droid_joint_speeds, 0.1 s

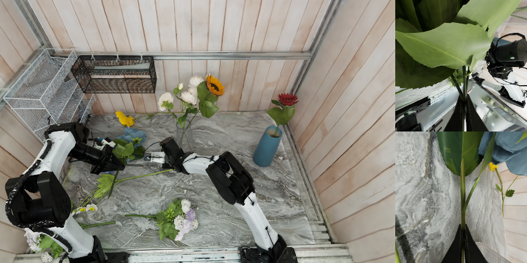R joints 44 135 91 3 3 -53, 445 107 36, 58 48 -65, 78 -10 62, 5. L joints 10 100 85 -89 46 -1, 291 234 197, -3 -73 -68, 30 -66 69, 6. Camera -117 -42 901, 63 -2 -77, -3 -100 0

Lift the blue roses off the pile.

[0.02, -0.04, -0.06, 0.07, 0.09, 0.13, 1.00, 0.11, -0.25, -0.30, -0.06, -0.02, 0.15, 1.00]
